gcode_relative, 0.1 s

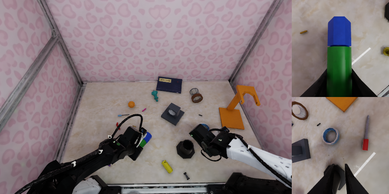R 219 -225 92, 48 -24 -84, -76 -59 -27, 25. L 205 134 53, 34 -30 -89, -65 -76 0, 44. Camera -108 85 871, 63 -1 -78, -1 -100 0

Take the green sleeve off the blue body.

T1 G91 G1 X4.0 Y8.9 Z3.4 A-0.2 B-2.5 C0.5 S24.1
T2 G91 G1 X9.0 Y-11.2 Z3.1 A-0.2 B-0.1 C0.3 S0.0
